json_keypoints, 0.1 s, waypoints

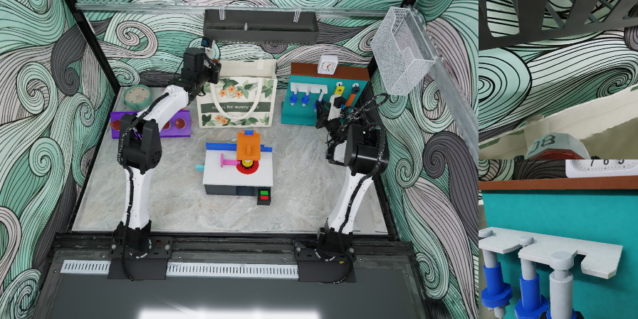R 518 -326 168, 92 37 12, 37 -93 -1, 16. L 622 87 254, 89 -30 -35, -32 -95 0, 44. Camera -194 -12 931, 51 0 -86, 1 -100 1
{"right": {"points": [407.9, -370.4, 154.1, 511.6, -308.9, 168.0, 525.2, -342.7, 167.7]}, "left": {"points": [515.8, 123.4, 295.6, 612.2, 56.9, 254.3, 632.7, 117.3, 254.0]}}

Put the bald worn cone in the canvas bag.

{"right": {"points": [406.5, -368.7, 148.3, 513.0, -314.2, 161.6, 520.7, -332.6, 161.3]}, "left": {"points": [517.8, 122.9, 294.5, 621.2, 76.2, 254.2, 627.8, 95.1, 254.2]}}
